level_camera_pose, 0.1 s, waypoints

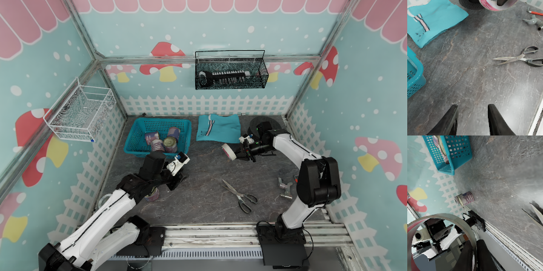R 149 702 428, -86 50 -5, 50 83 -25, 4. L -83 688 331, 61 65 45, 62 -3 -79, 36. Camera 881, 1 79 62, 100 -1 0
R537675357414550495550583475004 L479672333561565545562497421036

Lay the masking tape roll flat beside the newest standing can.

R528673347408537485540585465000 L486665337572540556563494423036
